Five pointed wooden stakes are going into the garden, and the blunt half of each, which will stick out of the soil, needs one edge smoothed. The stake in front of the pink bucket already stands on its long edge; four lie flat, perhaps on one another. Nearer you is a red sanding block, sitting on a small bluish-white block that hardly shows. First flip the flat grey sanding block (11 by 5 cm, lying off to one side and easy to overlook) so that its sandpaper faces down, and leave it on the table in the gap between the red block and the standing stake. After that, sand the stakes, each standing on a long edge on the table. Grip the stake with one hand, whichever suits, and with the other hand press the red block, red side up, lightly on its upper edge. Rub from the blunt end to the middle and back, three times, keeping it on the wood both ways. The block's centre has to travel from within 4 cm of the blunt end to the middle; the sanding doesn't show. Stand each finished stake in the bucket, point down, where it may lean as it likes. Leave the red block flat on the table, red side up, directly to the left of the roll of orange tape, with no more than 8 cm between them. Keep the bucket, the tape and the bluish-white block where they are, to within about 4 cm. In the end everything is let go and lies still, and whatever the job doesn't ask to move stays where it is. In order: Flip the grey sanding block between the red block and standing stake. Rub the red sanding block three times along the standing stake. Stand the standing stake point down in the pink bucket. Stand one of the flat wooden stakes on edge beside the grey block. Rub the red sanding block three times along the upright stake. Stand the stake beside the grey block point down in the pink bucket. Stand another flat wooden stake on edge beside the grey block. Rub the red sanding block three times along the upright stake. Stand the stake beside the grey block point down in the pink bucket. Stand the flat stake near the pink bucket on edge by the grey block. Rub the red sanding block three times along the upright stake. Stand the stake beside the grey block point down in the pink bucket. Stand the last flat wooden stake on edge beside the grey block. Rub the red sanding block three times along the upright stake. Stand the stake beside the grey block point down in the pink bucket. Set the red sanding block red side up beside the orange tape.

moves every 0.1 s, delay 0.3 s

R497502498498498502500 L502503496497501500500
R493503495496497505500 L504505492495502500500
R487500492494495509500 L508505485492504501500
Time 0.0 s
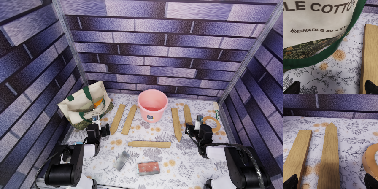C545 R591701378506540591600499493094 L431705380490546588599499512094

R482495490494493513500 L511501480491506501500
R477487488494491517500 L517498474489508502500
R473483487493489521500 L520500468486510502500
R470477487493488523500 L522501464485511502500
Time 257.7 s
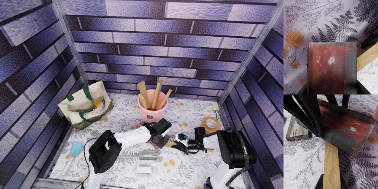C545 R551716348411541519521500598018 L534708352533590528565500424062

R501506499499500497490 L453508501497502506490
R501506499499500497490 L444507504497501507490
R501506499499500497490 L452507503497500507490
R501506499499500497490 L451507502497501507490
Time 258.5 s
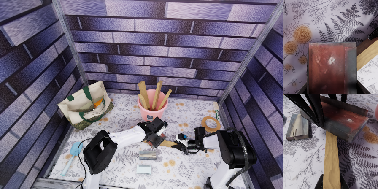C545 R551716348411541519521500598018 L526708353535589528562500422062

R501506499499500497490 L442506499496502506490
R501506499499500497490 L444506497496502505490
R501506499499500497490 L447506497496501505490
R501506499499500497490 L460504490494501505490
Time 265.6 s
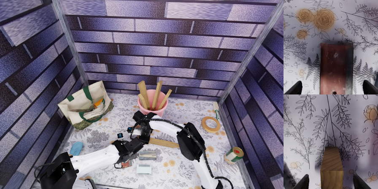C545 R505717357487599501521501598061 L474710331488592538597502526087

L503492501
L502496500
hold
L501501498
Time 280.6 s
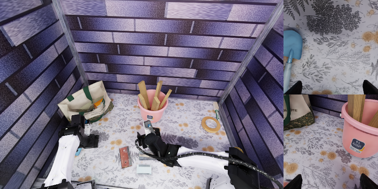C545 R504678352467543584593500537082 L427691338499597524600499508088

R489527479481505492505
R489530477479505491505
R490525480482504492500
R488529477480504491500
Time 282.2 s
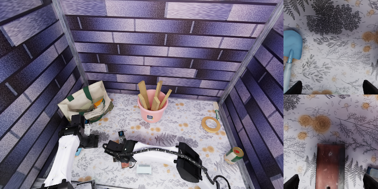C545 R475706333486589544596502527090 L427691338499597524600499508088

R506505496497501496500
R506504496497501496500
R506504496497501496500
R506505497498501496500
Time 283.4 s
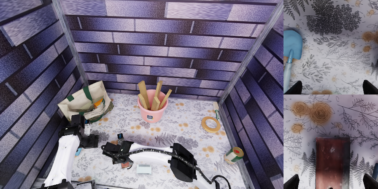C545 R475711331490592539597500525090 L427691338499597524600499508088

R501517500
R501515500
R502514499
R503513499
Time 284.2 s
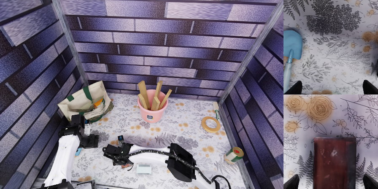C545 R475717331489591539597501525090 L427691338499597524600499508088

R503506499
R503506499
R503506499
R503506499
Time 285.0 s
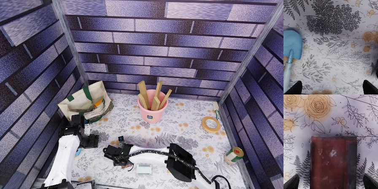C545 R475718331490592539597500525090 L427691338499597524600499508088

hold
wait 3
R501499500500500499460
R501498500500500499460
R502494500500500498471
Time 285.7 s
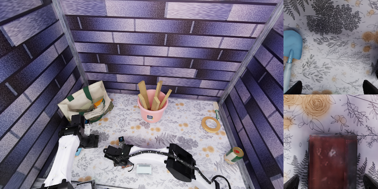C545 R475719331490592539597500525090 L427691338499597524600499508088

R503489500499500498481
R504481501499500499481
R505475502500500500481
R512467506
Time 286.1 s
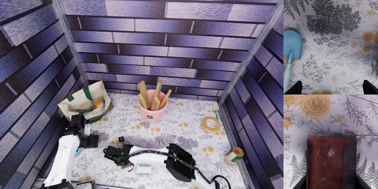C545 R476719331491592539597499525062 L427691338499597524600499508088

R518459511501500503490
R527454515501500505490
R536455520502500505490
R532463518502500505490
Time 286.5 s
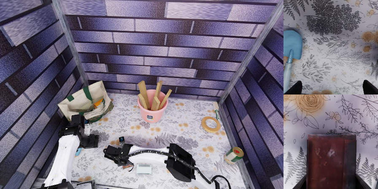C545 R478718330494592538597496525062 L427691338499597524600499508088

R530472517501500504490
R531477516501499504490
R536478516501499504490
R526478514502499504490
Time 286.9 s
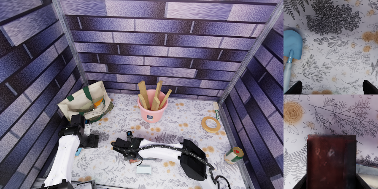C545 R489709335494592538597497523062 L427691338499597524600499508088

R524476514502499505490
R526477514502498505490
R537479515501498503490
R528479514502499504490
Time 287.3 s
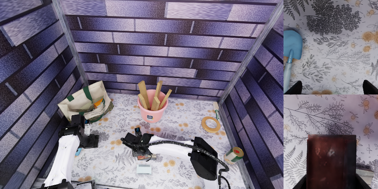C545 R501707339495593538598497521062 L427691338499597524600499508088

R526479515502499504490
R528481514502498504490
R535482515501498503490
R527483513502499504490
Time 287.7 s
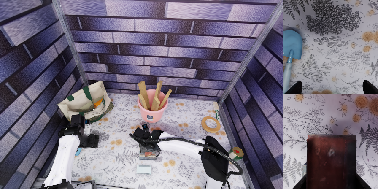C545 R511704342496593537598497520062 L427691338499597524600499508088

R525482515503498504490
R527485515502497504490
R534485517502498504490
R539484522503499504490
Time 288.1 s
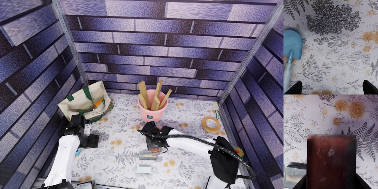C545 R522702346496593537598497518062 L427691338499597524600499508088

R537484522503498504490
R535486522503497504490
R535487522503497503490
R535488522503497503490
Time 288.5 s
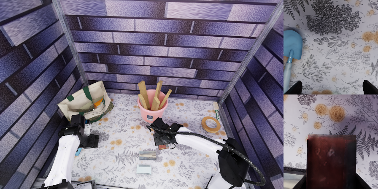C545 R534701351497593537599497516062 L427691338499597524600499508088

R534488522504497503490
R521488515504496504490
R521488515504496504490
R524489518504497504490
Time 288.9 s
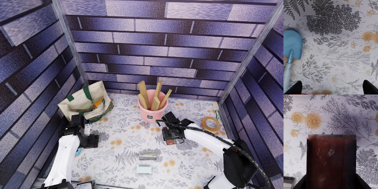C545 R547700358498593536599498513062 L427691338499597524600499508088

R532489523505498504490
R524489518505498503490
R522491517505497503490
R523493519505497502490
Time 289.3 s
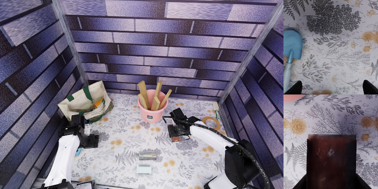C545 R557700362497593536599499512062 L427691338499597524600499508088

R531495524505499502490
R525496520504499502490
R522498521504498502490
R523497524504498502490
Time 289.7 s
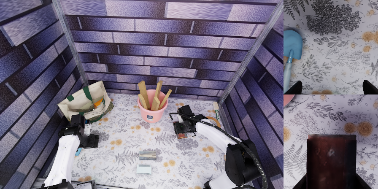C545 R567700367497593537600499509062 L427691338499597524600499508088

R529497529505499503490
R523493526506499502490
R522493527507499502490
R523493529507499502490
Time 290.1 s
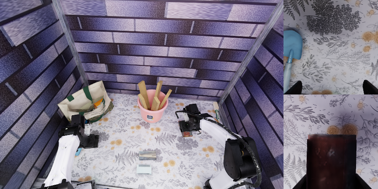C545 R577703371499594535600499506062 L427691338499597524600499508088

R527495532507500502490
R533501533507501502490
R530505532507501501490
R519501526507499502490
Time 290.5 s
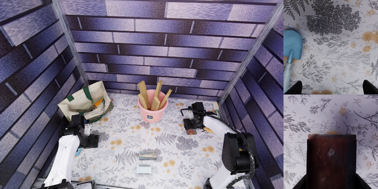C545 R586706377500593536600499503062 L427691338499597524600499508088

R513503522508498501490
R509505520508498502490
R507510517507498502490
R504517511505499502490
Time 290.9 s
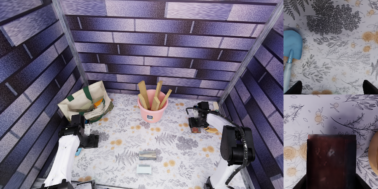C545 R596711382502594535600499498062 L427691338499597524600499508088

R501516505503498501490
R499512503503498501490
R499505504504498501490
R499502504503498501490
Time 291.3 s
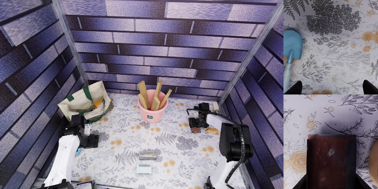C545 R598717384502593537600499498062 L427691338499597524600499508088

R500501502502498501490
hold
hold
hold
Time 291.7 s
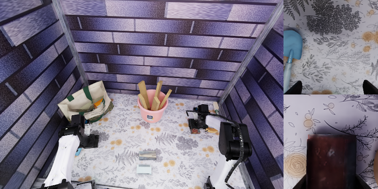C545 R598719385502592538600499498062 L427691338499597524600499508088

hold
hold
R499500498
R499499497499500501490
R499493494497500501515
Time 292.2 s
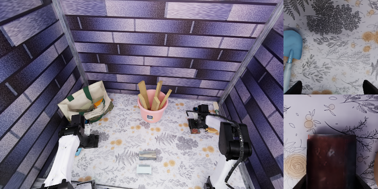C545 R598719385501592539600499499062 L427691338499597524600499508088

R499488492496500501515
R499475488496500501518
R499460489497500501506
R500441490500500501509
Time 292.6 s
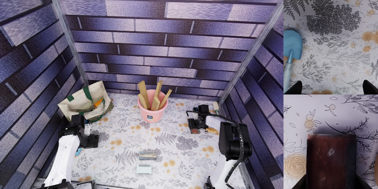C545 R598720385501592538600500500069 L427691338499597524600499508088

R501430489503500500507
R502432488503501500510
R502441485503501500506
R502456488
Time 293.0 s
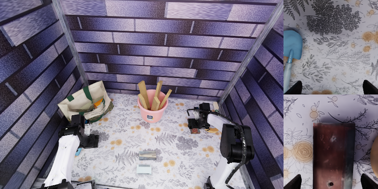C545 R597712381499594534600501500085 L427691338499597524600499508088

R502465491503501500500
R501475495
R501479498503500500500
R501482499
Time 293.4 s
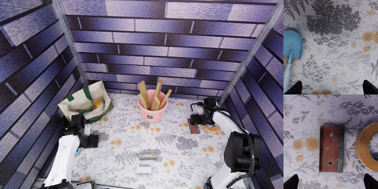C545 R598698379500593537600500500092 L427691338499597524600499508088

R501482500503500500500
R501482501504501500500
R501482502504501500500
R501483502504501500500
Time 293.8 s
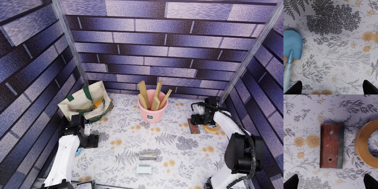C545 R598696377500593536600500500092 L427691338499597524600499508088

R501488502
R500495500
hold
R500502499
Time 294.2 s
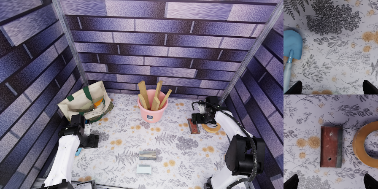C545 R598692378500592539600500500092 L427691338499597524600499508088

hold
hold
hold
hold
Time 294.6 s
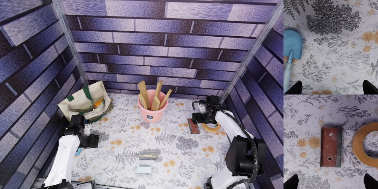C545 R598691378500592540600500500092 L427691338499597524600499508088

hold
hold
hold
hold
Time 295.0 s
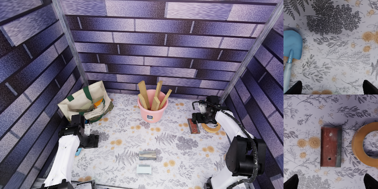C545 R598691378500592540600500500092 L427691338499597524600499508088

hold
hold
hold
hold
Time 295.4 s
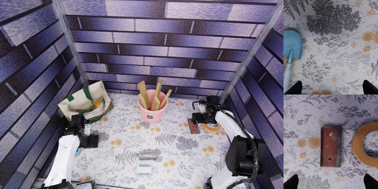C545 R598691378500592540600500500092 L427691338499597524600499508088

hold
hold
hold
hold
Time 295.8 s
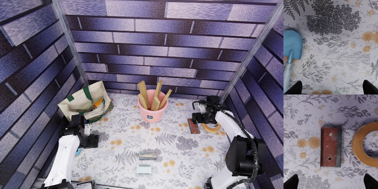C545 R598691378500592540600500500092 L427691338499597524600499508088

done
